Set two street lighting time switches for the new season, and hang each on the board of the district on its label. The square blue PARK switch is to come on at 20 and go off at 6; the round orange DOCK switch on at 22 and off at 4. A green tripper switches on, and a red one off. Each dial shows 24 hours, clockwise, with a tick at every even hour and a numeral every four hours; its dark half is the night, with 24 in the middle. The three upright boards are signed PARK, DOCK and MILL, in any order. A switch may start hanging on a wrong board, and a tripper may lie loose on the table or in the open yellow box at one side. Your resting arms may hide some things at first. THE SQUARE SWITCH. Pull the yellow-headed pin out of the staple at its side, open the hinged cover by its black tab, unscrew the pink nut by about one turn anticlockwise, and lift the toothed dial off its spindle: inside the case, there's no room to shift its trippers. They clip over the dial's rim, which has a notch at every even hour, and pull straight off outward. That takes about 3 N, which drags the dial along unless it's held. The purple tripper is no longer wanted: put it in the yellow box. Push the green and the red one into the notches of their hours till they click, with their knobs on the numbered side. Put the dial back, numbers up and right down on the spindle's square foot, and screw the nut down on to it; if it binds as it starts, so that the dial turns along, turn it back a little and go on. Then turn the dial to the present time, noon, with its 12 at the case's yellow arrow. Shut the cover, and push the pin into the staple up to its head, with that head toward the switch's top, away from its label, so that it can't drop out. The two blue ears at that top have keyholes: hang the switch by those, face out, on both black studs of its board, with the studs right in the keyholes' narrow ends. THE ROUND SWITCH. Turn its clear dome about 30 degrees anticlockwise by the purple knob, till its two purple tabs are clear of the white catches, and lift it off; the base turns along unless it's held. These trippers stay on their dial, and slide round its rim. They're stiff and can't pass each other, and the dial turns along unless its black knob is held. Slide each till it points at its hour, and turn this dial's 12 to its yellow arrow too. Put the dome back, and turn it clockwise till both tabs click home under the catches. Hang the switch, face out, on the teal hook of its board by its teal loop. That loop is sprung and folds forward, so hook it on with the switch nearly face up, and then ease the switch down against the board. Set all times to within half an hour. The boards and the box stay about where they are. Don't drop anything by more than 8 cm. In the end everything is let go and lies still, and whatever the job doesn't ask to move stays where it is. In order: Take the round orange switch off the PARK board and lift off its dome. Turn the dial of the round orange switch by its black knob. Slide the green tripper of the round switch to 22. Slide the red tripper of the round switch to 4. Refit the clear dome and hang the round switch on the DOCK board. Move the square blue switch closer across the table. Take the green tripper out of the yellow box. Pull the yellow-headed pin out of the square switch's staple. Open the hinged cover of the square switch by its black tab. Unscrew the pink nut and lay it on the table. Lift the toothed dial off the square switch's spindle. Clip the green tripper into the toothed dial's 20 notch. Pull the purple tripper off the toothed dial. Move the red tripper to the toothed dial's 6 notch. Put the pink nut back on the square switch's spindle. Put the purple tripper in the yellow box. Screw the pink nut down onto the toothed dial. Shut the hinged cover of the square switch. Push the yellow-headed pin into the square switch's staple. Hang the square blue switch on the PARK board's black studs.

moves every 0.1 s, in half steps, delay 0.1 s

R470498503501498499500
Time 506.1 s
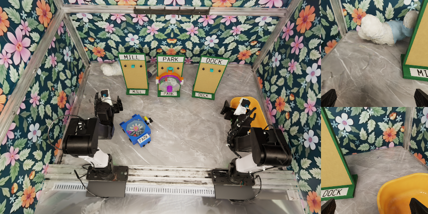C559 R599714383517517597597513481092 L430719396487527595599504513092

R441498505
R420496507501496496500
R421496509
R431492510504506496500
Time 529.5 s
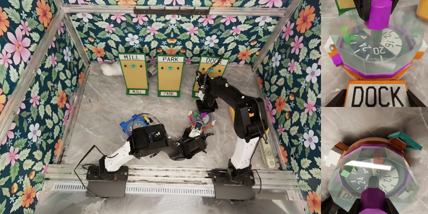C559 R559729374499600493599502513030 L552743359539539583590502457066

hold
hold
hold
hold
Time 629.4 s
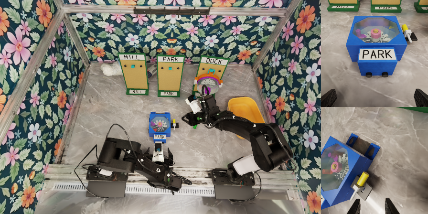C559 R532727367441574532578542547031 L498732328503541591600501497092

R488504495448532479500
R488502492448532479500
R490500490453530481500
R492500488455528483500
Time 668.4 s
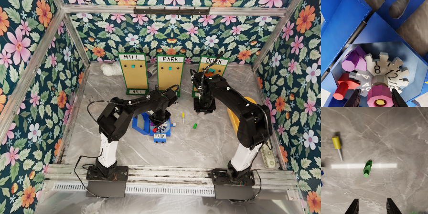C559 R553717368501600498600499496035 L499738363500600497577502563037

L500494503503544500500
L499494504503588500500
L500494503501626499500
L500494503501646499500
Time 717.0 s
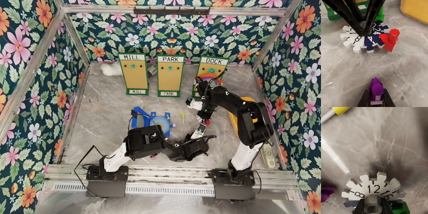C559 R561735373503600507551492586021 L553741353544544578586505449016

R495508482493498502490 L485480489510496490500
R491510475490498502490 L485476489512494487500
R492512471489498503490 L488472492514492485500
R492512468486498503490 L491468497514492485500
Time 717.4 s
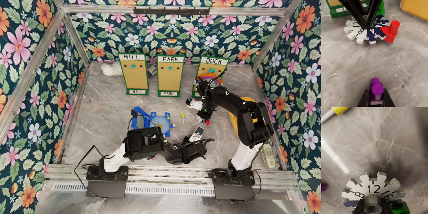C559 R561735373503600507551492586021 L551742350544542579586505449016

R490514464486498503490 L493466499514492485500
R489516459483496503490 L492468500512492484500
R487516458483496503490 L491470497512492487500
R487518458483496503490 L493472499511494488500
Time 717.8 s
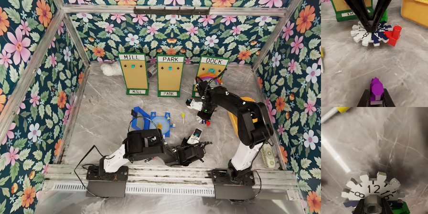C559 R560735372503600506551494586021 L549740348544537582587503451016

R489516462486496503490 L497476503508496491500
R493516466486498503490 L500478506507496493500
R493516469489498503490 L502480507507496495500
R492514471489498503490 L500482506506496497500
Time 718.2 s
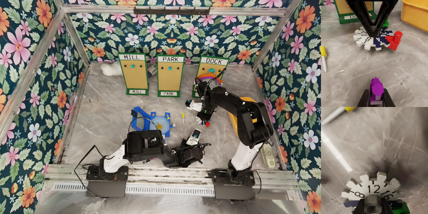C559 R560735371502600504550496586021 L548739348544534583588501452016

R493514472489498503490 L500484506506498497500
R493510478492498503490 L502486504
R495506485493498502490 L502490504
R498504490 L500496503
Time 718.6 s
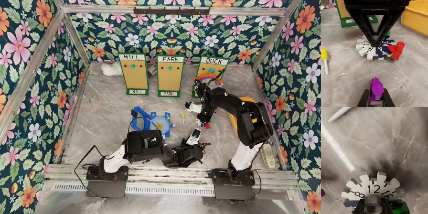C559 R559737368501600500550499587021 L549737348544532584588501453016

R498502496
hold
hold
hold
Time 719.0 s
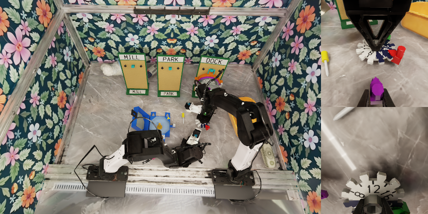C559 R559737367500600499549501587021 L549736348544531584588501453016

hold
L482506508497498500500
L465508517497494500500
L453510524497494497500
L452508532495492493500
L467506527495494493500
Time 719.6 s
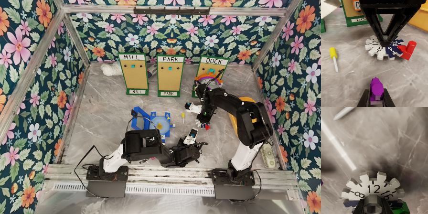C559 R559737367500600499549501587021 L543738350542532585589503455016

L475502521497496492500
L481502515495498490500
L478504515494496492500
L484504515495496493500
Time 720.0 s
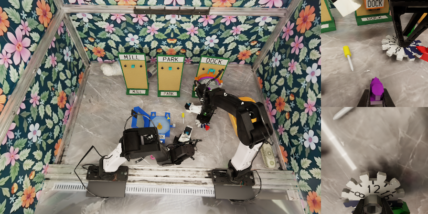C559 R559737367501600498549501587021 L537738353539532586591502458016

L492508512495498493500
L493514507495500493500
L493520507495500493500
L495526506496500496500
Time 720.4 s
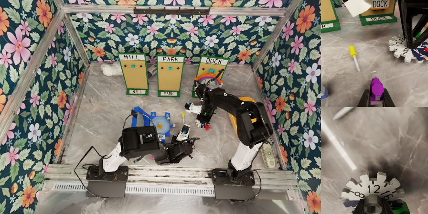C559 R559737367501600498549501587021 L535738354539532587591501459016

L499532504
L499534501
L497536503
L497532503
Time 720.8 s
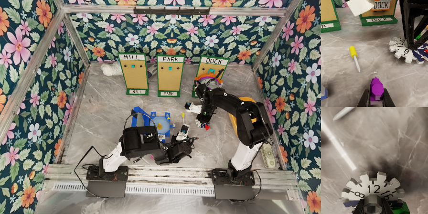C559 R559737367500600499549501587021 L535739355539531587591499459016

L497530503
L497530503
L497530503
L497526500
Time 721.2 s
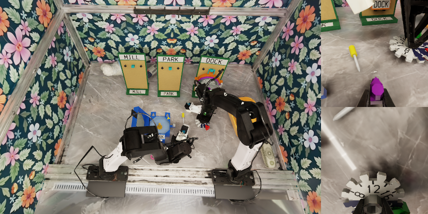C559 R559737367500600499549501587021 L535740355539531586591498459016

L500514500
L501504499
hold
hold
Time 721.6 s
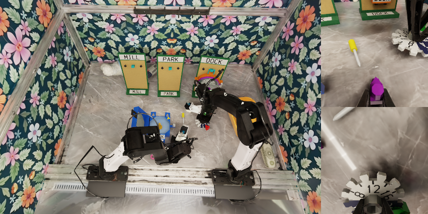C559 R559737367500600499549501587021 L535742355539533586591498459016

hold
R501500501500542500490 L501500501500500500517
R501500501500584500490 L501500501500500500517
R500500500500618500490 L494494483500500500511
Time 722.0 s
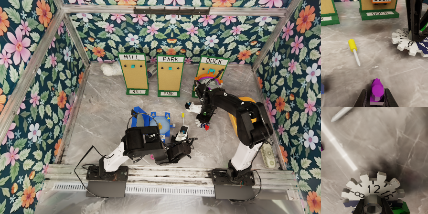C559 R559737367500600499556501583021 L535742355539533586591498459026

R500500500500636500490 L487488467
R501500501501646499490 L480482451
R501500501501650499490 L475472444
R500500500500610500490 L483468460
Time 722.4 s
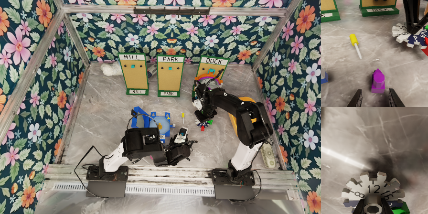C559 R559737367500600499594500535021 L533743351540534585591499458032

R500500500500570500490 L487474482503496497500
R500500500500536500490 L508482497504498501500
R500500500500520500490 L530482497504504504500
R500500500500510500490 L548478498506508505500
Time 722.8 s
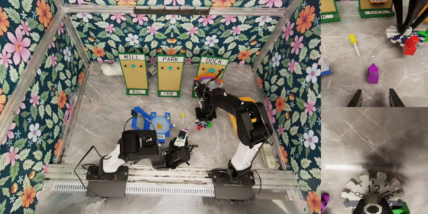C559 R559737367500600499600500501021 L533740348541533585591497458032

R500500500501506501490 L552482497506510505500
L542494496505512510500
L524506492503510514500
L521506492503508514500
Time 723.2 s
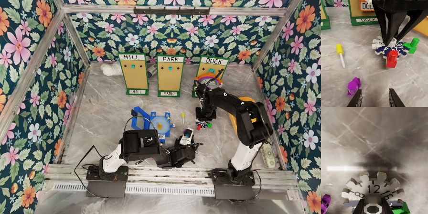C559 R559737367500600498600500497021 L541737348544531584589495455032

L521502492503508511500
L524500495502508510500
L522502493502508510500
L522502493502508510500
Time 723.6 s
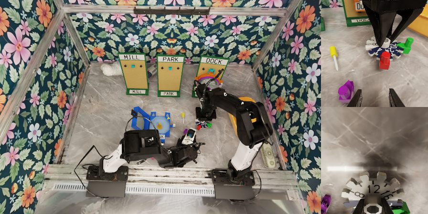C559 R559737367500600499600500497021 L544736348546531584588497453032

L522504491503508511500
L518504492503508511500
L512504492502506510500
L507504493503506508500
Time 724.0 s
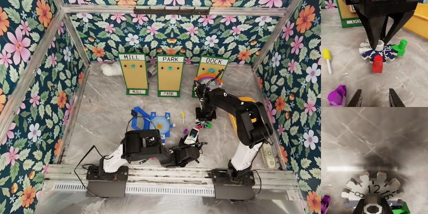C559 R559737367500600499600500497021 L547736348547531583587498451032

R501496501 L505502491502504507500
R501496501 L504502493502504507500
R501496501 L504502493502504507500
R501496501 L504502496503502506500
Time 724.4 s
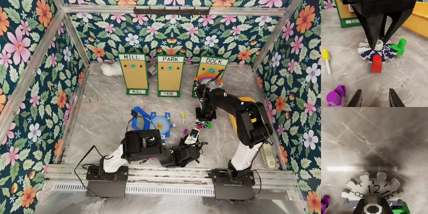C559 R559737367500600499600500497021 L547736348547532582587499451032

L503500497
hold
hold
hold
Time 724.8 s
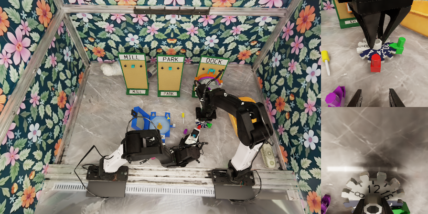C559 R559737367500600499600500497021 L547736348547532582587501450032

hold
hold
hold
hold
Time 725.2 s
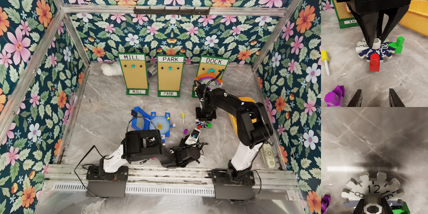C559 R559737367500600499600500497021 L548737347547532582586502450032

hold
L509500517499502499500
L517500529
L521498533499504499500
L520498537
L515498533500506500500
L515500528499506499500
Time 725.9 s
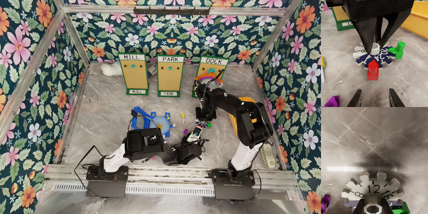C559 R559737367500600499600500497021 L550736351548532582586502449032

L515500522499506499500
L516496521
L516494521
L514496524
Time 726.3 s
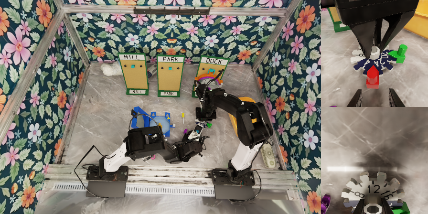C559 R559737367500600499600500497021 L552737354549532581585502448032

L511498521
L506498517
L506498511
L505498510
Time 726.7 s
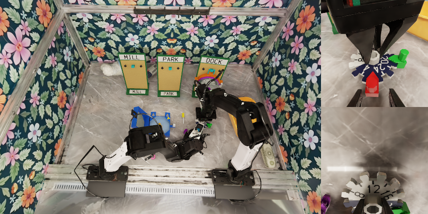C559 R559737367500600499600500497021 L553737355549532581585502448032

L505496510
L502498510
L502498510
L500498508
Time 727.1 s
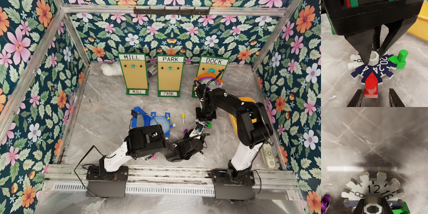C559 R559737367500600499600500497021 L553737356549532581585502447032

L502498504
L503498500
L503496500
L503496500
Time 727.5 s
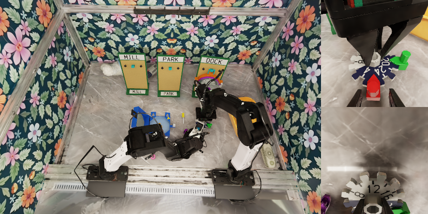C559 R559737367500600499600500497021 L553737357550533580585502447032

hold
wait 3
L500498500500500500479
L500500500500500500479
L500500500500500500488
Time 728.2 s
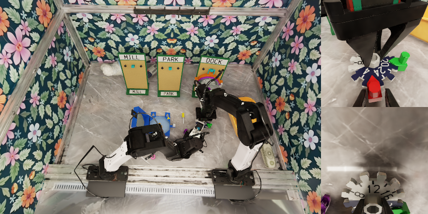C559 R559737367501600499600499497021 L554737357550532580585501447019

L501500499500500500495
L501500499500500500495
L501500499500500500495
L501500499500500500505
hold
R502498510504502498490 L500504492497502503500
R505496518507502498490 L498508485493504507500
R508492527510504495490 L498514479490504510500
R511490532513504495490 L495518476488506513500
R511488538515504495490 L490522469485506516500
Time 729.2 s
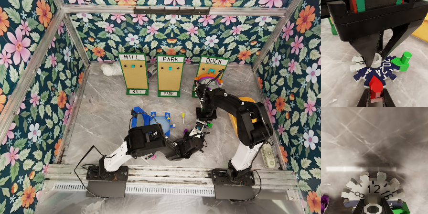C559 R559737367501600499600499497021 L554737357549533581585502448016

R515486546518506495490 L489526462482508519500
R515486546518506495490 L489528465484508518500
R515486546518506495490 L487528467487508518500
R513486545518504495490 L487528469488506516500
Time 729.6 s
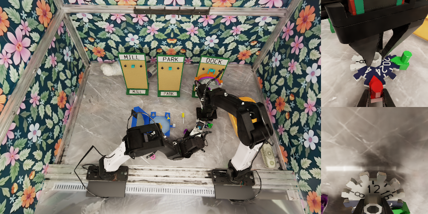C559 R560737367501600499600499496021 L554736356549536579585501447016

R509488538517504494490 L488528472491506516500
R505496518508502494490 L487514482495502509500
R503502503 L488504489
R504502498 L491500492
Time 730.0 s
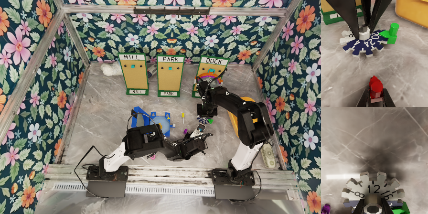C559 R561735373503600507600497495021 L553740353549543576583505444016

R504502498 L494494495
R498504490497500500490 L493484493504498493500
R494506483493498502490 L488478489507496490500
R489508476490498505490 L484478488509496487500
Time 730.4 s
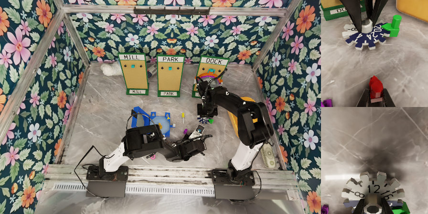C559 R561735373504600507600496494021 L552741351548544575582505444016

R488510472489496503490 L487476491512494484500
R486512471489496506490 L490472496512492484500
R485512467486494506490 L492468500512492484500
R483514462485494508490 L492468500512492484500
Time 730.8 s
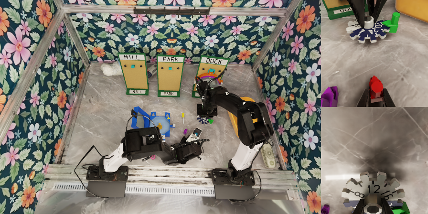C559 R561735373504600507600496494021 L549741348550541577583505444016

R481516458482494508490 L490470499512492484500
R483516460483494506490 L493472502512492487500
R486516460483494506490 L497476503510494490500
R489516462485496505490 L499480507508494491500
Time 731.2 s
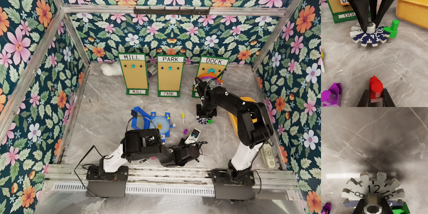C559 R560735372503600506600498495021 L548739347550536579584502446016

R490516464485496505490 L499484507505496494500
R490514464485496505490 L499486507507496495500
R490514464485496505490 L499488507506496497500
R493512469486496503490 L499490504
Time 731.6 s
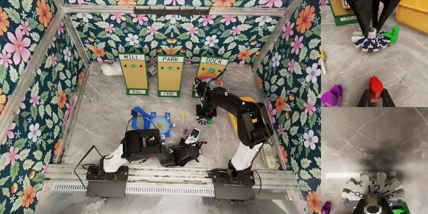C559 R560736371502600504600498495021 L548737347550534580585501447016

R496508477490496502490 L499496504
R498504487494498500490
R500504494
hold
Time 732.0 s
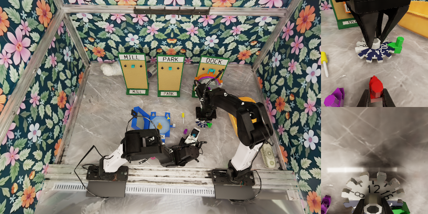C559 R559737367501600500600499496021 L548736348549531581585501448016

hold
L500504500
L500504500
hold
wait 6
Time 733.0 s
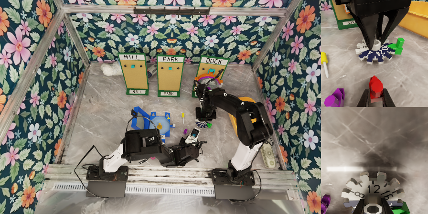C559 R559737367501600499600499496021 L548736348549531581585501448016

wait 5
R499500501501458501490
R499500501501418501490
R499500501501384501490
R501500501501368501490
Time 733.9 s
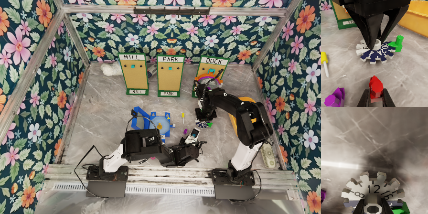C559 R559737367501600499599499517021 L547736348549532581585501448016

R501500501501360501490
R501500501501356501490
R501500501501394501490
R501500501501434501490
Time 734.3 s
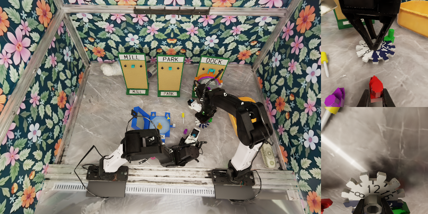C559 R559737367501600499568500573021 L547736348549532581585501448016

R501500501500466500490
R501500501501484501490
R501500501501492501490
hold
